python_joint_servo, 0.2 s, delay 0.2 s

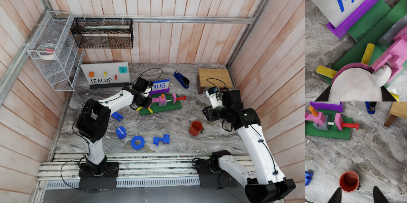R joints 9 51 59 -60 -5 -7, 227 -253 224, 57 19 -80, 31 -95 -1, 44. L joints -32 106 73 -28 1 2, 377 63 80, 40 -27 -87, -57 -82 -1, 61. Camera -180 50 950, 54 -3 -84, -3 -100 2
right.servo_j([0.156, 0.886, 1.025, -1.054, -0.095, -0.123])
right.gripper.move(0.044)
left.servo_j([-0.561, 1.842, 1.274, -0.491, 0.024, 0.029])
left.gripper.move(0.061)

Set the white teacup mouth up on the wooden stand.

right.servo_j([0.162, 1.044, 1.180, -1.123, -0.309, 0.141])
right.gripper.move(0.059)
left.servo_j([-0.561, 1.818, 1.343, -0.619, 0.023, 0.030])
left.gripper.move(0.055)
